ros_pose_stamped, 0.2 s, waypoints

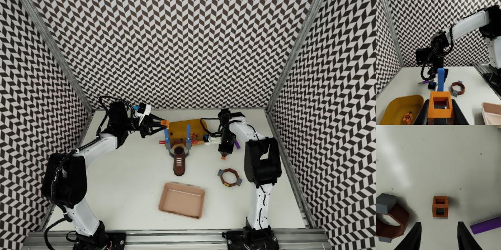R 387 -238 70, 0 0 -100, 97 -25 0, 43. L 382 46 292, -1 -100 -2, -100 1 -2, 25. Camera -114 -56 892, 63 0 -77, -1 -100 -1
right_pose: {position: {x: 0.3867, y: -0.2381, z: 0.0696}, orientation: {x: -0.791, y: -0.612, z: -0.001, w: 0.002}}
right_gripper: {position: 0.0426}
left_pose: {position: {x: 0.3822, y: 0.0462, z: 0.2915}, orientation: {x: 0.497, y: -0.511, z: 0.497, w: 0.495}}
left_gripper: {position: 0.0246}

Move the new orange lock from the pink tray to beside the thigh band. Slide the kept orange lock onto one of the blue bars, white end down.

right_pose: {position: {x: 0.3872, y: -0.2381, z: 0.0694}, orientation: {x: -0.790, y: -0.613, z: -0.001, w: -0.003}}
right_gripper: {position: 0.0432}
left_pose: {position: {x: 0.3796, y: 0.0451, z: 0.2765}, orientation: {x: 0.496, y: -0.509, z: 0.499, w: 0.496}}
left_gripper: {position: 0.0000}
